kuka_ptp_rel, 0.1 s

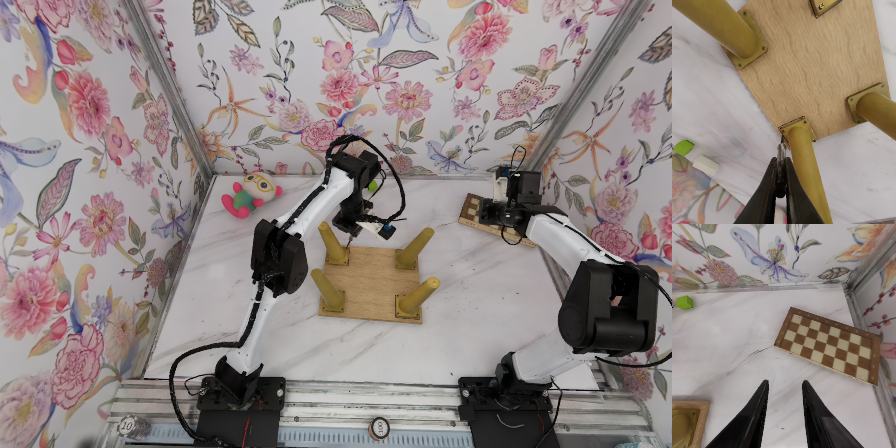R joints -5 91 64 -20 1 0, 434 -340 159, 69 -6 -72, -9 -100 0, 35. L joints -34 133 135 -87 5 90, 374 33 145, 2 -12 -99, -83 56 -8, 9. Camera -148 75 858, 61 1 -79, 0 -100 -1

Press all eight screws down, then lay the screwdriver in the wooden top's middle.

R: GRIP(34.9)
L: PTP_REL {A1 -0.08, A2 -0.02, A3 -0.02, A4 -0.03, A5 -0.01, A6 0.01}
L: GRIP(0.0)
